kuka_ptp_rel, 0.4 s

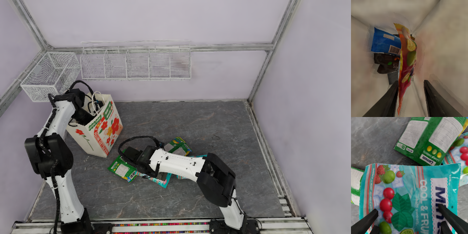R joints 62 114 91 -59 19 81, 237 31 84, 33 -4 -94, -33 -94 -7, 87. L joints 7 121 113 -75 17 24, 441 317 138, 16 -27 -95, -32 -93 20, 49. Camera -112 -59 881, 64 -1 -77, -2 -100 0

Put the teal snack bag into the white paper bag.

R: PTP_REL {A1 -2.30, A2 -9.05, A3 -11.55, A4 21.50, A5 -6.73, A6 -27.91}
R: GRIP(80.8)
L: PTP_REL {A1 1.57, A2 -3.80, A3 18.58, A4 -9.02, A5 1.39, A6 -0.66}
L: GRIP(49.1)
